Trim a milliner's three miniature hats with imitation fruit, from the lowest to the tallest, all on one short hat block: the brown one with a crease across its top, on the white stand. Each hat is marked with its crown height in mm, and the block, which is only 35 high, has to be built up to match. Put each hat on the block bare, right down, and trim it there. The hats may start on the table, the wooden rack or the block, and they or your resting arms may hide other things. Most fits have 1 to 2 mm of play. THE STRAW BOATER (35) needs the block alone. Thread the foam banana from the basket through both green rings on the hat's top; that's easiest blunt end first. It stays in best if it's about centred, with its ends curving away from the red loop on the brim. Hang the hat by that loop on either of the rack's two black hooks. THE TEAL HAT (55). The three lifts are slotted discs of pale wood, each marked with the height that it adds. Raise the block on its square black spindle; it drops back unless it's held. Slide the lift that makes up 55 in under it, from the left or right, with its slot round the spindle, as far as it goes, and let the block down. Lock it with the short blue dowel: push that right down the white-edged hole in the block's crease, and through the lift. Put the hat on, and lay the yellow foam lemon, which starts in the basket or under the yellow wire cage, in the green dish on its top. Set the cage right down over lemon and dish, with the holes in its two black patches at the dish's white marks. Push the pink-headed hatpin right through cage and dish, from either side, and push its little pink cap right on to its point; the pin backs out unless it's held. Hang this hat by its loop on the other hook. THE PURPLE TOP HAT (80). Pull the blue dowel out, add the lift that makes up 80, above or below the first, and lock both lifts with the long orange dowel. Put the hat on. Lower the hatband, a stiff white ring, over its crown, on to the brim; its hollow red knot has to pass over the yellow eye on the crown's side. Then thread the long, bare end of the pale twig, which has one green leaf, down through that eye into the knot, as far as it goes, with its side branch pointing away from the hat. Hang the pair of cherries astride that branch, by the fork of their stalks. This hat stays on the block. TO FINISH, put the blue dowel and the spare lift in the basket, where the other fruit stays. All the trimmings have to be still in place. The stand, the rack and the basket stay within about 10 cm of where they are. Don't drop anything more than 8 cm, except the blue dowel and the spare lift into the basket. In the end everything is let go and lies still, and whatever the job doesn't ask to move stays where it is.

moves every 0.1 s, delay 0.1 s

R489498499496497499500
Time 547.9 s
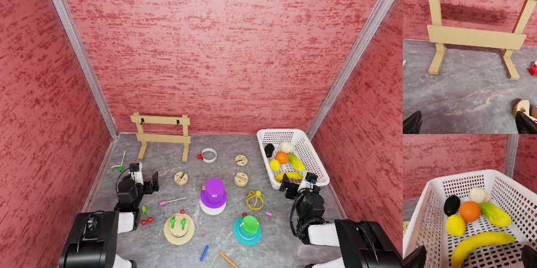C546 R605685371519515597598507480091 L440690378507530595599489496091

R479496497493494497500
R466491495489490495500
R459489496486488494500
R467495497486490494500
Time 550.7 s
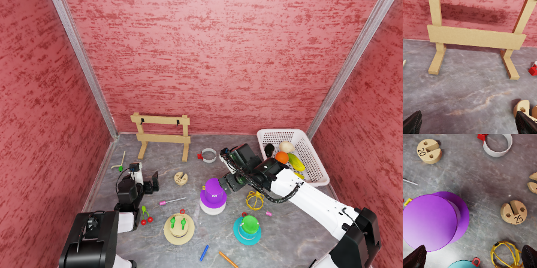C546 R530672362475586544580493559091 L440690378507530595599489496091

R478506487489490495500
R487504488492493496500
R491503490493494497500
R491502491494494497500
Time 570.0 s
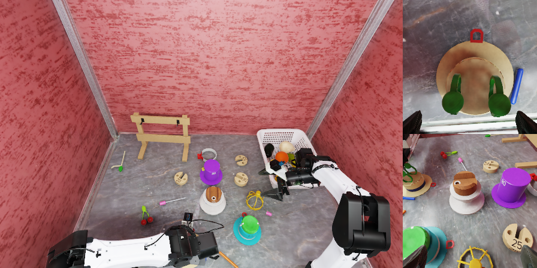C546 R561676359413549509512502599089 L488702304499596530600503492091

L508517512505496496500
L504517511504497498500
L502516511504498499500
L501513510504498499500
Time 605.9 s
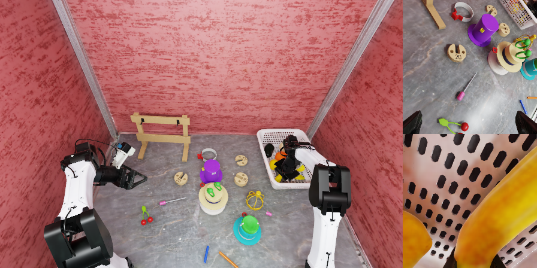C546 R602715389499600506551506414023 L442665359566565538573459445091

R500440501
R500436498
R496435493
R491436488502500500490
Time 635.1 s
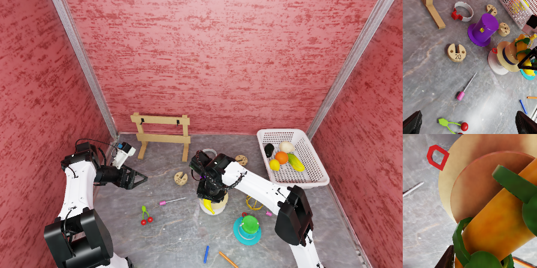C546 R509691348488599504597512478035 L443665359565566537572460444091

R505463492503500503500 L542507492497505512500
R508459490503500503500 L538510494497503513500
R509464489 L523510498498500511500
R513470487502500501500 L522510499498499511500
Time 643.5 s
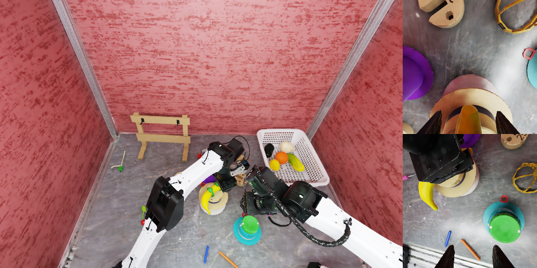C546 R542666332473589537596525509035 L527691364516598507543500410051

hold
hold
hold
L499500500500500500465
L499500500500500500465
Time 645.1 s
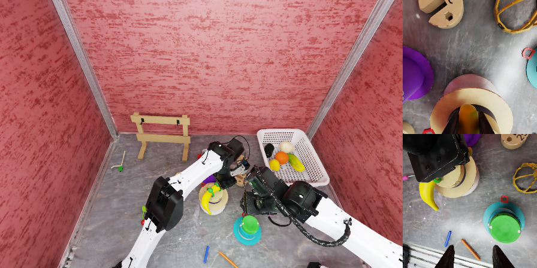C546 R542665332473589537596525509035 L527691364516598508541500409016

L506500501500505500500
L507502502500505500500
L508505501499505501500
L509508501498506501500
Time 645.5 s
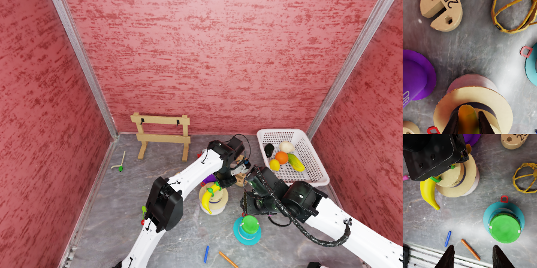C546 R542665332473589537596525509035 L528689365517598509538501408016

L510510501498506501500
L509513500498506501500
L507513499497504501500
L506513499497503501500
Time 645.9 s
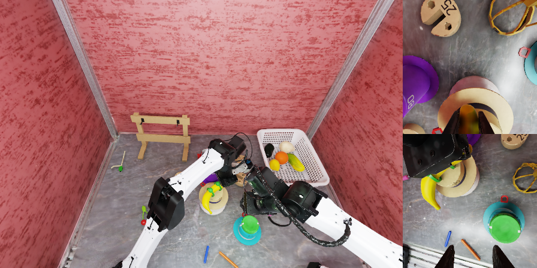C546 R542665332473589537596525509035 L529688365517598509534503406016

L505513499497502501500
L505514499497501501500
L504514499497501501500
L504513499497501501500
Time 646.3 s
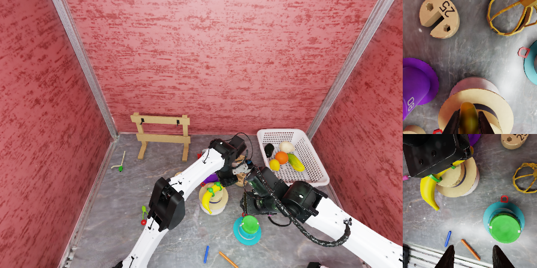C546 R542665332473589537596525509035 L530688365518598508532502405016

L503509498
L502504499
L500501499
hold
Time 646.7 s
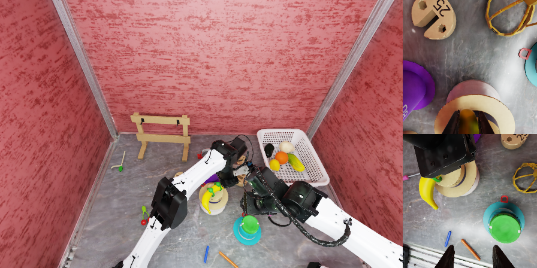C546 R542665332473589537596525509035 L531691365517598506532501405016

hold
L499500500500500500540
L499500500500500500540
L499500500500500501526
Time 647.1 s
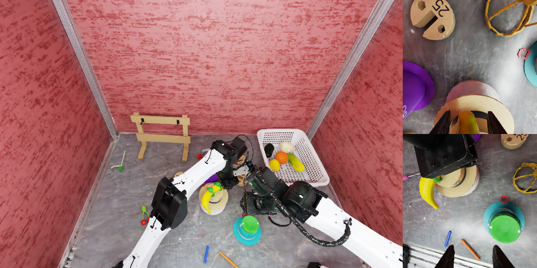C546 R542665332473589537596525509035 L531691365517598506531500405044

L499500500500500501505
hold
hold
hold
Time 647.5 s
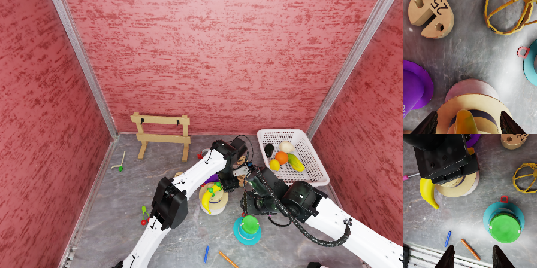C546 R542665332473589537596525509035 L530691365516598505531500405060

hold
hold
hold
hold
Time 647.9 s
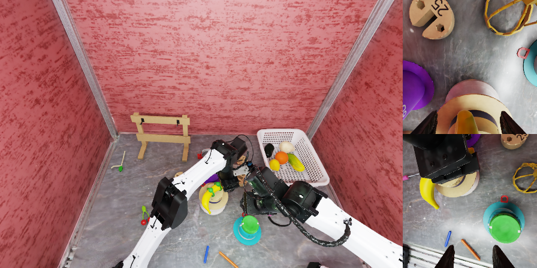C546 R542665332473589537596525509035 L531691365517598505531500405060

hold
L491499497500496501532
L483499493500492502532
L474497489499489504517
L471486491501486502500
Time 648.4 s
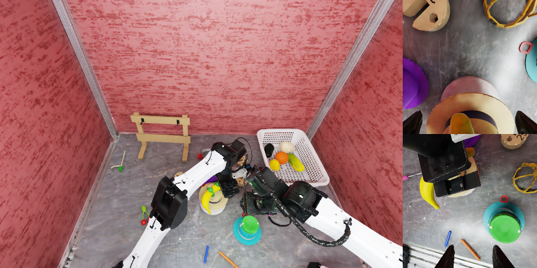C546 R542665332473589537596525509035 L528695362512599502533498406090

L472477495504485500500
L472478494504484500500
L474485497503485500500
L477493499502486501500
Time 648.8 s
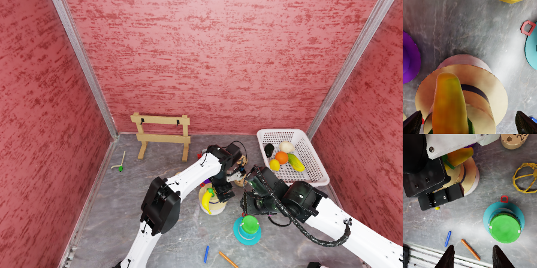C546 R542665332473589537596525509035 L520692358508600503542499409091

L484501502502490500500
L489505503502492499500
L492506503502494499500
L495501504503495498500
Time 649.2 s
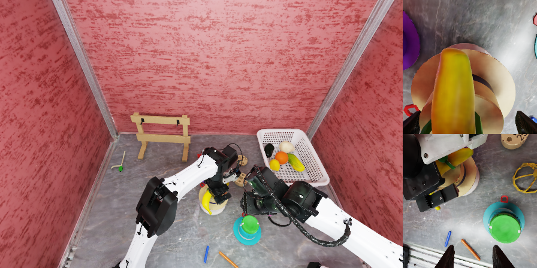C546 R542665332473589537596525509035 L517696356505600502548500412091

L496498505503496497500
L496498505503496497500
L496499504503496498500
L496499505503496498500
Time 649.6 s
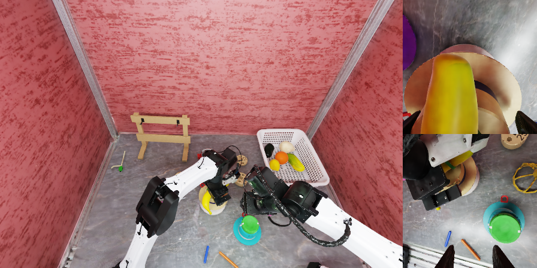C546 R542665332473589537596525509035 L517698357505600503549500413091

L496498505503496498500
L495497504502496498500
L495496503502496498500
L495496503502496498500
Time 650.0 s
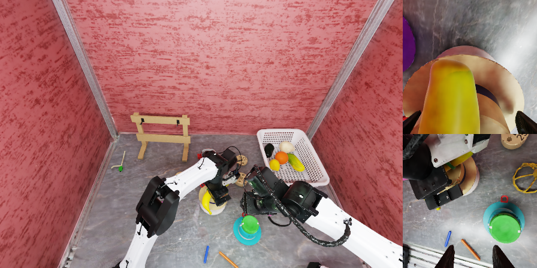C546 R542665332473589537596525509035 L517699357506600503549500413091

L495496503502496498500
L495496503502496499500
L495496503502496499500
L494496503501497499500
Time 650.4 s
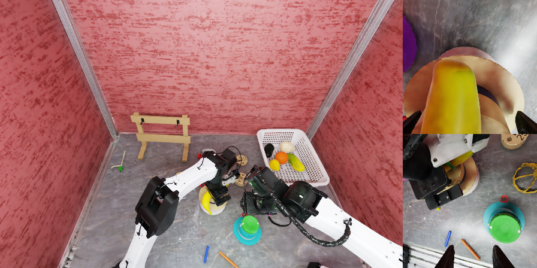C546 R542665332473589537596525509035 L517699357507600504550500413091

L495496502
L496497502
L499497500
L501496499
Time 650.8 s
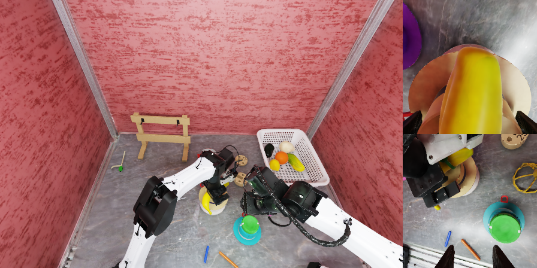C546 R542665332473589537596525509035 L515699358507600504552500415091

L502497499
L502497499
L502498499
L501499500
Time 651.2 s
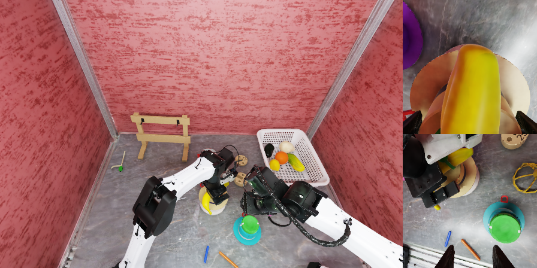C546 R542665332473589537596525509035 L515699358507600505552500415091

hold
L501499500501500500474
L501499500501500500474
L501499500500500500485
L500499500500500500489
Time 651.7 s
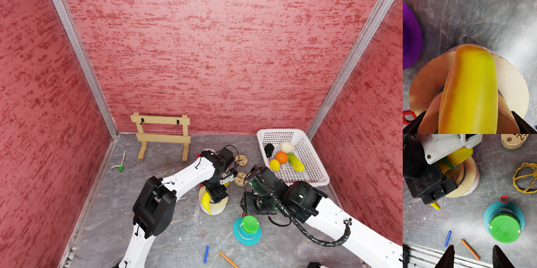C546 R542665332473589537596525509035 L515699358507600505552500415076

L500499500500500500489
L500499500500500500489
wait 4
L501494500
L501488500
L501479500
L501474499
L500471498
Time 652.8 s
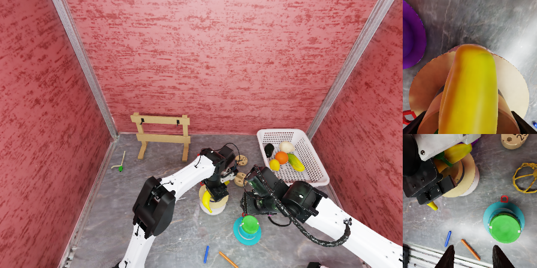C546 R542665332473589537596525509035 L515695358508600505552500415076

L500471499
L500481499
L498493497
L497504495497500503490
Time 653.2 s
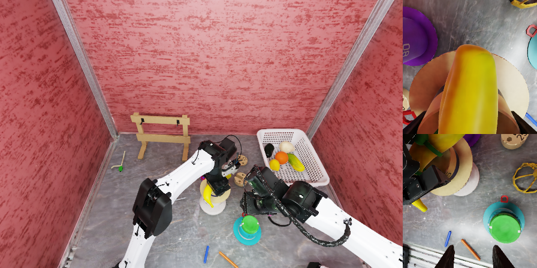C546 R542665332473589537596525509035 L516685359510599507552501415076

L498505496498500502490
L499505498
L500505499
L500505499
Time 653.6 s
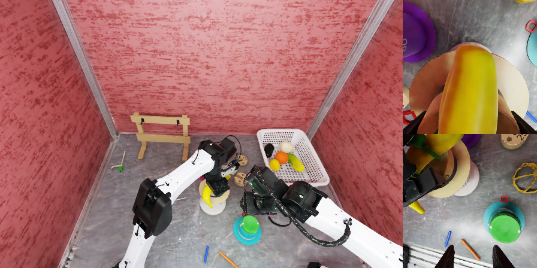C546 R542665332473589537596525509035 L515685358508599506552501415076

L500505499
L500505499
L501505499
L501504500
L502502500
L501502500
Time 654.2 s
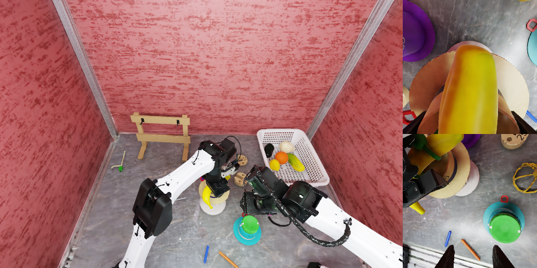C546 R542665332473589537596525509035 L515686358508600506552501415076

L501502500
L500502500
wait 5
L498493501
L497485502501501501490
L490482507503503502490
L483482511506504502490
L470487516509507504490
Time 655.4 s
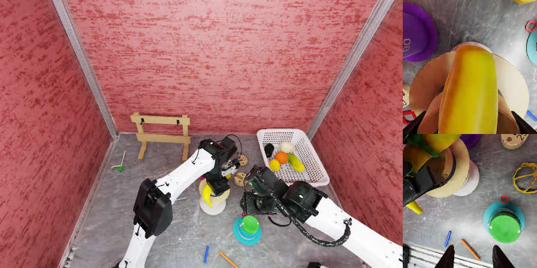C546 R542665332473589537596525509035 L515683358507599507551502414076

L460487522513509505490
L460483524515509504490
L462478529518510503490
L464478531520512503490
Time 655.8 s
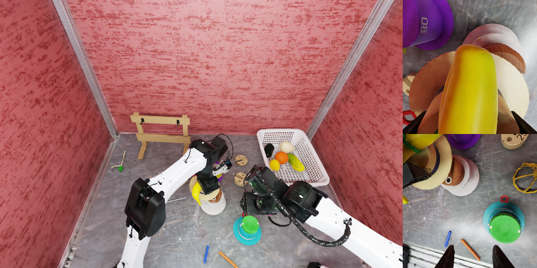C546 R542665332473589537596525509035 L504684362501599513546511412077

L463480531520512503490
L461480533520512504490
L461479535521513504490
L463478535521513504490
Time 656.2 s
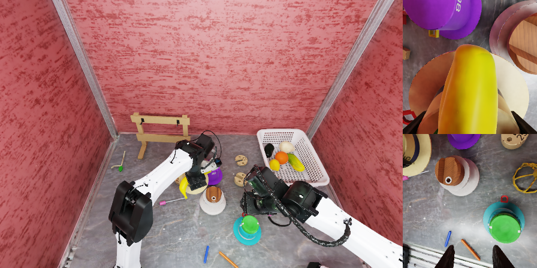C546 R542665332473589537596525509035 L492683369499597526537525410077

L462478534522513504490
L463477535522514504490
L464476535522514504490
L464475537523514505490
